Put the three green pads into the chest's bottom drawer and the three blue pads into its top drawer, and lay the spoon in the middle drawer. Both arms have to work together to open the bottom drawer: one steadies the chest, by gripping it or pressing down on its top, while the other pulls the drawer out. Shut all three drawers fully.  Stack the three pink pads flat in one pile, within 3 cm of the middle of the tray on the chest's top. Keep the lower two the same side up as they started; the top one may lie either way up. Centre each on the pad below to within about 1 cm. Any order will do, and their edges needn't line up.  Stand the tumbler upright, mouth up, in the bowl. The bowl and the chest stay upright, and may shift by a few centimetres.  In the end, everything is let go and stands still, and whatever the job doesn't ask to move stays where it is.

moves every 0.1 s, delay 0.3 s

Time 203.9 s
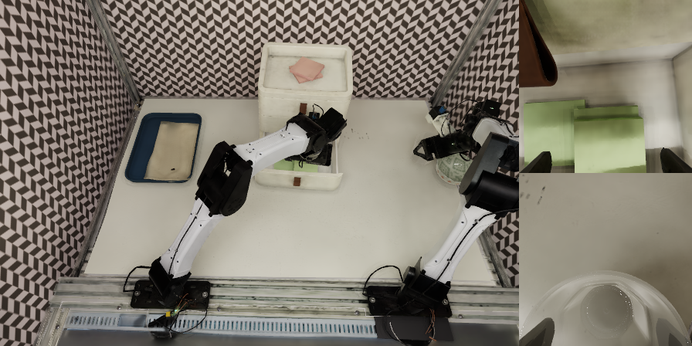C556 R625699409477583550594505534082 L530696401505587549599504484086

R504466509508516499490 L500451476525496492500
R505464508508516499490 L499462475525496491500
R505463506508516498490 L496471473525495491500
R505464505508515498490 L492477469523495492500
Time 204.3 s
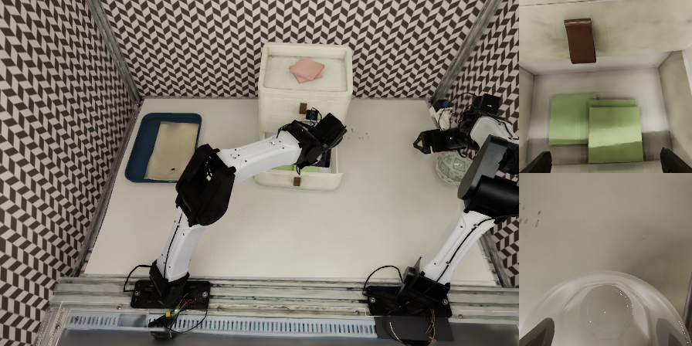C556 R624693411485582555598506518082 L527683392507575566599503486086

R506461502508516498490 L498481469525495489500
R508459500508517498490 L500485472528495485500
R508464499508515498490 L498488479524495486500
R510465495508516497490 L499496486524496487500
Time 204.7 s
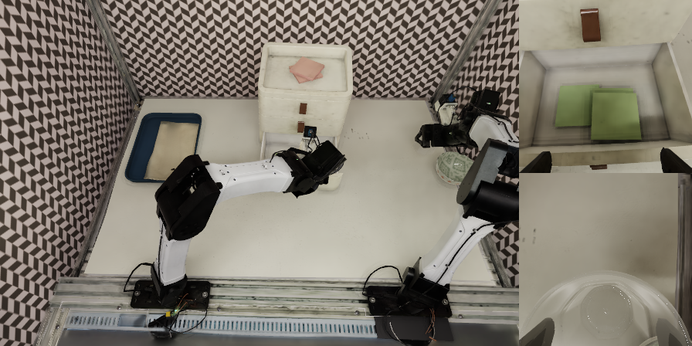C556 R624688411492581558600506506082 L525684383509564576599502487086

R512467490507517497490 L501498494525496485500
R512469491507515496490 L500500496523497487500
R515469490507516496490 L500509503520499493500
R518471487506516496490 L500514511517500497500
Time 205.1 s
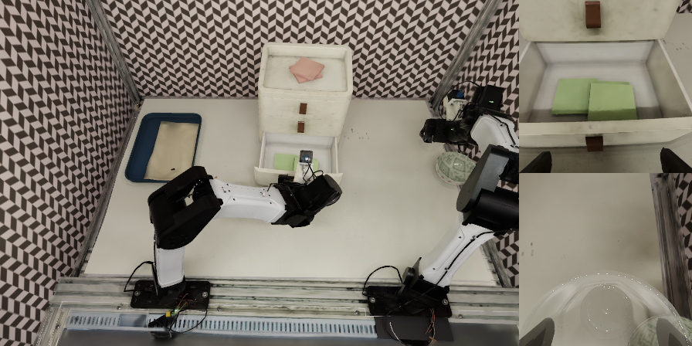C556 R626683408502581559599506489082 L523690375512545588599496488086

R518475487506515496490 L498513512514500500500
R523478483505517496490 L496512520509501504500
R526482480504519496490 L495509529505501506500
R525483484504516496490 L496503525503501505500
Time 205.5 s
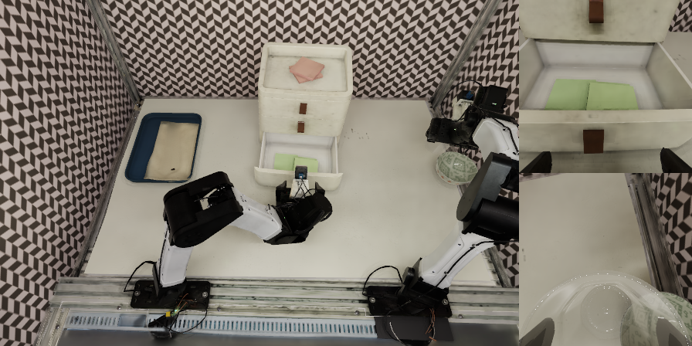C556 R628679404511580559597505476082 L523700376515533593599495486086

R529486483503517496490 L502499529501502503500
R532490483502518496490 L509494534501503501500
R527490486502515497490 L509492529502503500500
R529495486500516497490 L508493532
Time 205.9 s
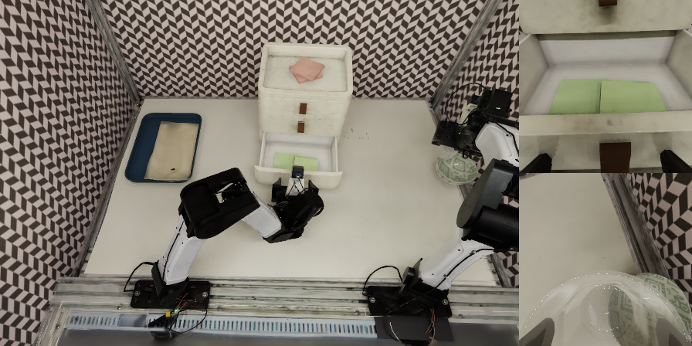C556 R633679398519581556593504463082 L520705384510532594599502488086

R530501488499516497490 L508494533501503501500
R525500491500514497490 L509494527
R522509496499512497490 L508494532
R517517500499509498490 L507495533500503501500
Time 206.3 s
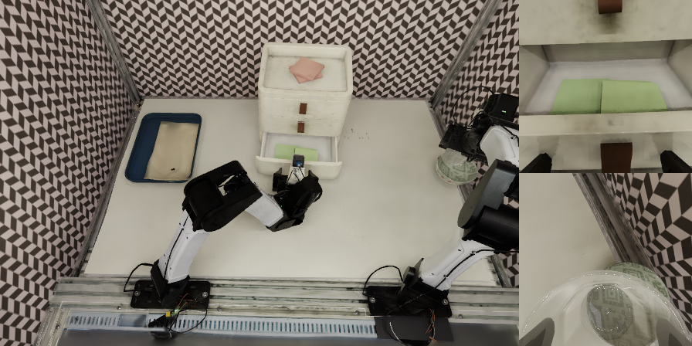C556 R638681394526582551587503451082 L521704393510531594599502489086

R514515502500507498490 L507497527500503502500
R512515503501505497490 L506497528500503502500
R511510504504504496490 L505498526500503502500
R511508505505503496490 L506498527
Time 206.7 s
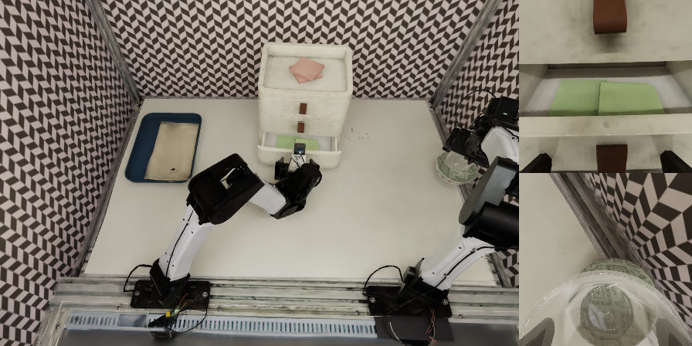C556 R642685392529584545582501443082 L523704404510531595599500489086

R511504506504502496490 L505498519
R511502507504502496490 L504498515
R511500507504502496490 L504498513500502502500
R510502505504502496490 L505498514
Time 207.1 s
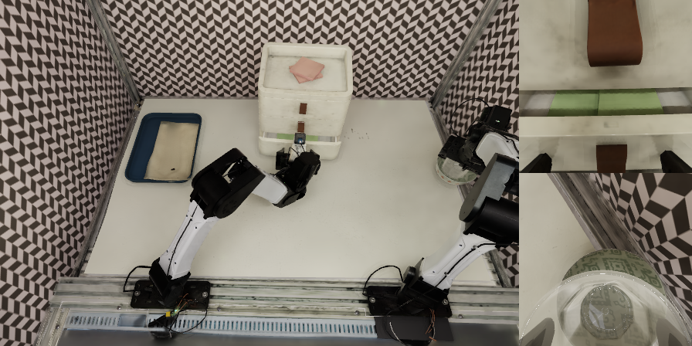C556 R642692391529586543581501442082 L524703413510531595599500489086

R510502504503502496490 L504497513
R510502504503502496490 L504497511
R510501504503502496490 L503497510
R509502503503502497490 L503497510
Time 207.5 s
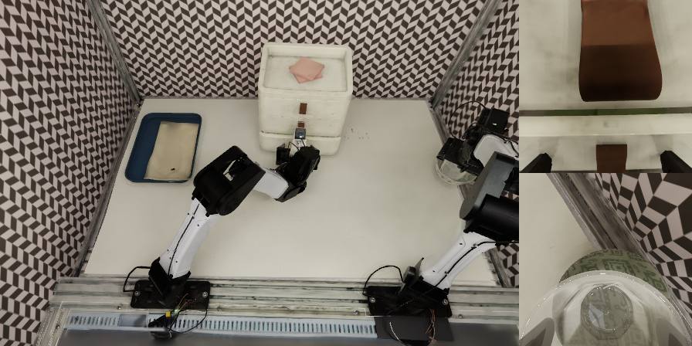C556 R642695391530585543581501442082 L524704417510531595599500489086

R508502503503502497490 L503497510
R507502503502502498490 L503497508501501501500
R507501502502502498490 L503497506
R507500501 L503497504
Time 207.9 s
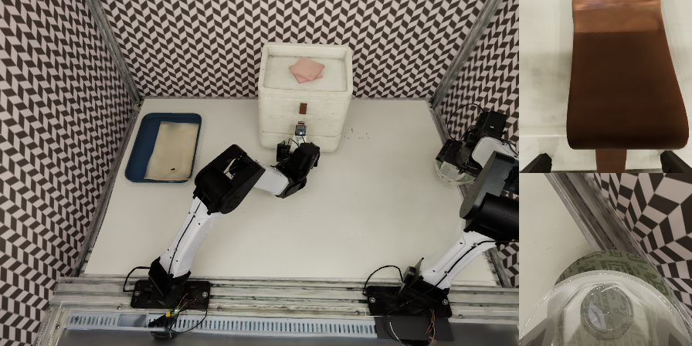C556 R643696392531584544581501441082 L525704421510531594599500489086

R506500501 L502496504
R506500501 L502496503
R506500501 L502495503
R506500501 L502495503
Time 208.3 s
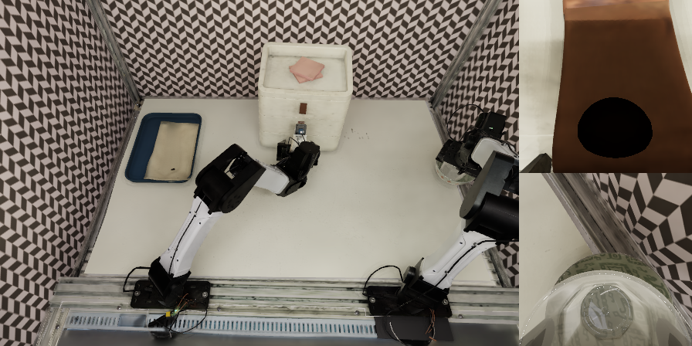C556 R643696392531584544581501441082 L525704421510531594599500489086

R505499500 L502495503
R504498500 L502495503
R502498501 L502495503
R502497501 L502495502
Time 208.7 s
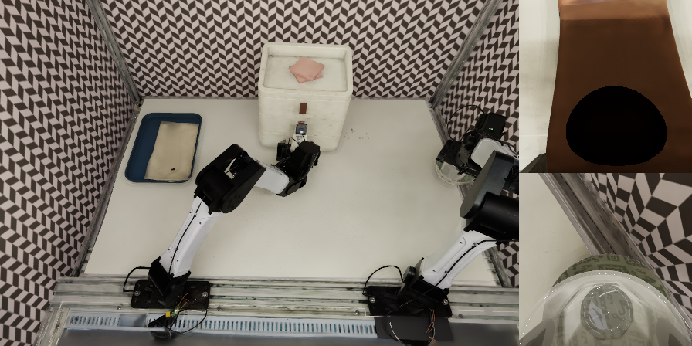C556 R644697392532584544580501440082 L525704421510532594599501489086

R502497501 L501495502
R501498501 L501495502
R501498501 L501495502
R501498501 L501495502
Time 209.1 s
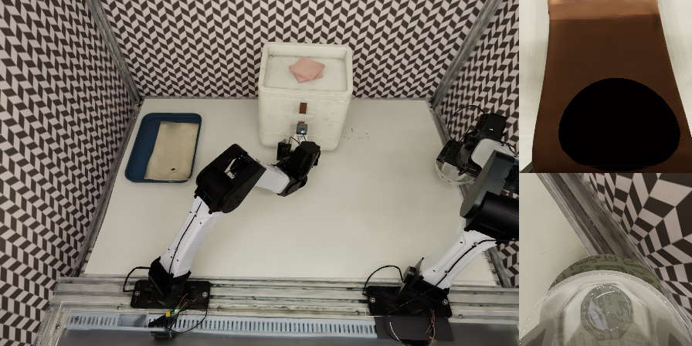C556 R644697392533583544580500440082 L525704422510531594599502489086

L501495502
L500496501
L500496501
L500496501
L500497501
L500497501
L500497501
L500497501
L500497500
L500498500
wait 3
